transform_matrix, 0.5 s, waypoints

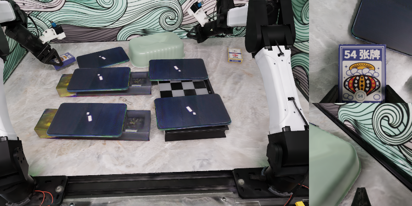R 645 -183 69, 56 66 -49, 76 -65 0, 0. L 524 372 40, 28 -40 -87, -76 -64 6, 61. Camera -218 -13 508, 71 -1 -70, -3 -100 -2
right matrix: 0.323 0.760 0.565 0.645 0.373 -0.650 0.662 -0.183 0.870 -0.003 -0.493 0.069; gripper: 0.000
left matrix: 0.584 -0.763 0.275 0.524 -0.650 -0.643 -0.405 0.372 0.486 0.058 -0.872 0.040; gripper: 0.061

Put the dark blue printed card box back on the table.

right matrix: 0.320 0.768 0.555 0.646 0.364 -0.640 0.677 -0.179 0.875 -0.015 -0.484 0.053
left matrix: 0.569 -0.765 0.303 0.529 -0.655 -0.644 -0.395 0.374 0.497 0.026 -0.867 0.045; gripper: 0.049
